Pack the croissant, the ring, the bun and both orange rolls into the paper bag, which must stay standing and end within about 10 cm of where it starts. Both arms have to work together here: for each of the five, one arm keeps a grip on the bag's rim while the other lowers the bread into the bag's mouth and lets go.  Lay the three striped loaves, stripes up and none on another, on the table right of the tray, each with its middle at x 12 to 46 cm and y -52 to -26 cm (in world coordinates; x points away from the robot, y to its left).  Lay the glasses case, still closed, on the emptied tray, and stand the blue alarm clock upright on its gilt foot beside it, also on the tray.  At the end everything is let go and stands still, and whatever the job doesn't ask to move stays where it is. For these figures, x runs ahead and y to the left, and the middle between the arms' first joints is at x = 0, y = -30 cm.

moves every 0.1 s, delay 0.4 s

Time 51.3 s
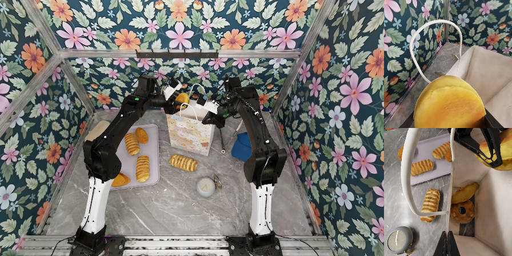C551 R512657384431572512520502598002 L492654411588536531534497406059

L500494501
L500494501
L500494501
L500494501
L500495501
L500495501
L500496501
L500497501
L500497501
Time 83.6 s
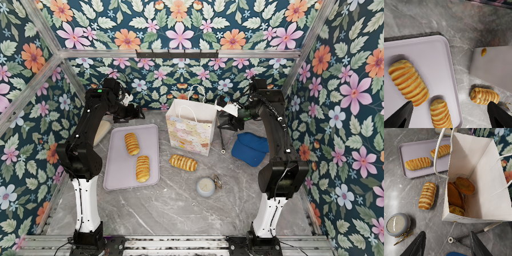C551 R528650373432570521516486598063 L428677403529591529595469502092

R500561461498490459505 L486562488479484514500
R502560466501490459500 L491545490484490511500
R503557469505491460500 L492533488488493508500
R503556472508490465500 L491525489490495506500
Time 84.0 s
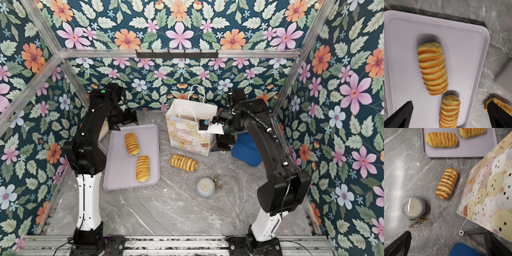C551 R518659358450586510493485599089 L420688401512598517595484528092

R502555475510489469500 L491525489490496505500
R508554486509493477500 L492524490491497505500
R512552496508498484500 L492524490491497505500
R515544502506502489500 L493523490491497504500
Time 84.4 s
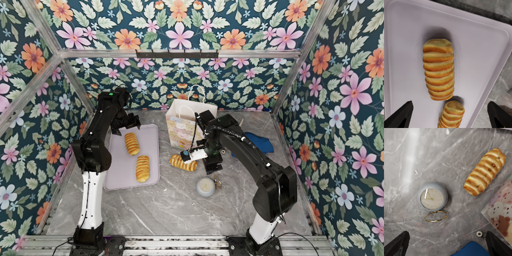C551 R512682341489599498469498595093 L420695400504599510593493536092

R515535504504503492500 L495521492492498503500
R510521505504502494500 L497516494494499501500
R509513505503502494500 L499507496497500500500
R509508503502502494500
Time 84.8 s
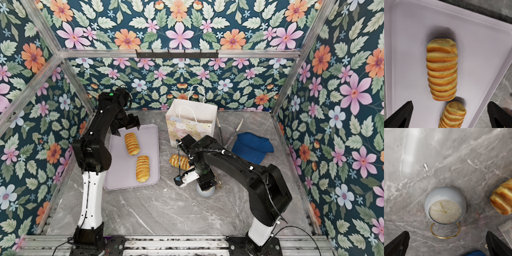C551 R512699335505600501460502592093 L418697399501600507592496538092

R511507501501502493500 L501496500
R512508500500502493500 L501495501
R512507499500502493500 L501495501
R511507499499502494500 L501495501
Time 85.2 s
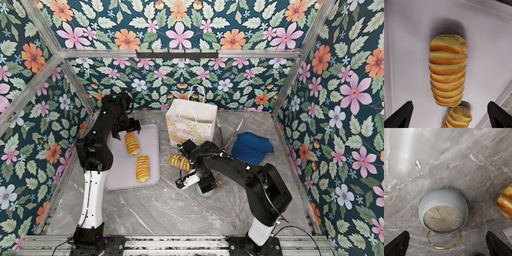C551 R512702336505600504461498592093 L418703398499600501592500539092

R508504498499501495500 L501495501
R505502498499500497500 L501495501
R504500497 L501495501
R503500498 L501496501
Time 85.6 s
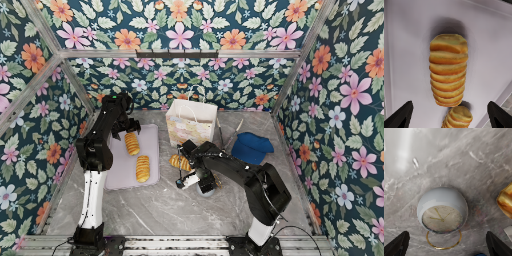C551 R513703336507600504461499592093 L418703398499600501592500539092

R502500498 L501496501
L501496501
L501496501
L500496501
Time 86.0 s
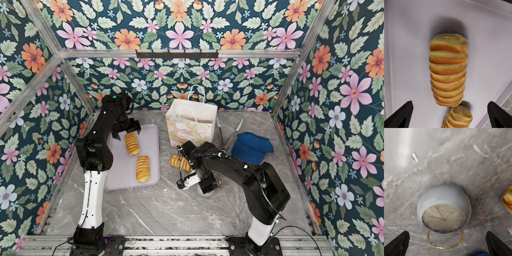C551 R514704336511599504462501592093 L417703398499600501592500539092

L500496501
L500496501
L501496501
L500496501
L500497501
L500498501
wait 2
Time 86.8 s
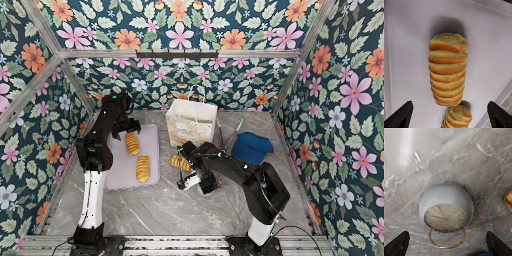C551 R515704336511599503462501592093 L418702398500600501592500539092

hold
hold
R500508501501499501500 L498515504501500501500
R500517502 L497528508503500500500
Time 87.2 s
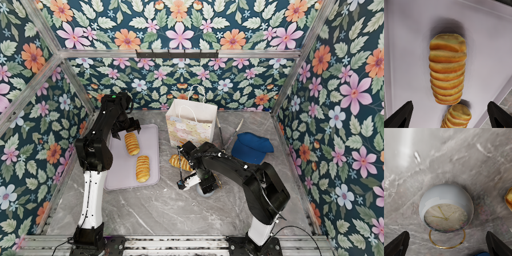C551 R515704336511599503462501592093 L418701398500600502592499539092

R500521502 L497540506
R497520505503499502500 L497543507503501500500
R497518506503499502500 L497536508503500500500
R498518505502500502500 L497529508503500500500
R497517505 L497517507
R498518505 L497512504
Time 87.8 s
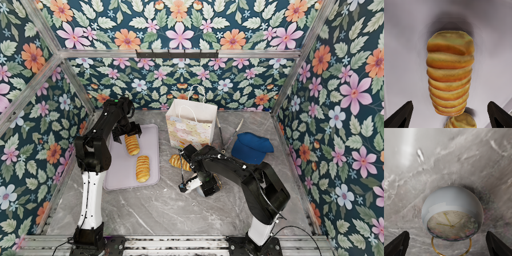C551 R516709334512599502461503592093 L417712396499600500592501539092

R498518504 L497507503
R499519503 L497506501
R498514502 L497506499
R498509502 L497506498
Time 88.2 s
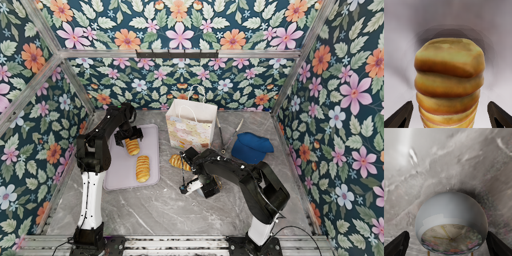C551 R517713335511599504461501592093 L418718397500600502592500539092

R497504503 L498505498
R497503503 L499504499
R497503503 L500503499
R497503502 L500503499
